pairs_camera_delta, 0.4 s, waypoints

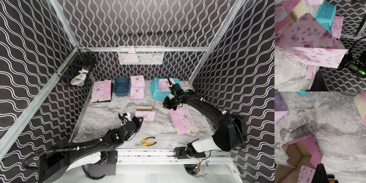R 217 123 749, -35 43 83, 82 56 5, 0. L 33 195 671, 58 -34 74, 21 -81 -54, 0. Camera 799, 0 -63 -78

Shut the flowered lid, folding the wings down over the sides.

R: position x=-2 y=+14 z=-28 rotation rx=+19.2 ry=-1.0 rz=+17.0 | L: position x=+17 y=-41 z=+8 rotation rx=+4.0 ry=-3.7 rz=-12.4
